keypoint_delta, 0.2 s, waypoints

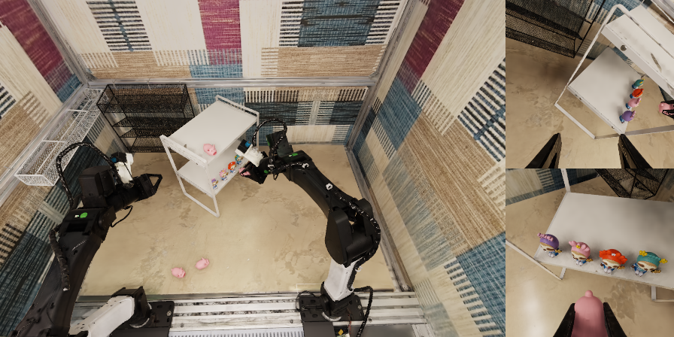R -37 666 524, -74 61 29, 40 6 92, 25. L -326 598 438, 30 48 82, 88 -47 -5, 53. Camera 898, -1 78 63, 100 1 0

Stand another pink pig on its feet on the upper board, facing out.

R491429488500481543502477525 L500500500504498500496502500
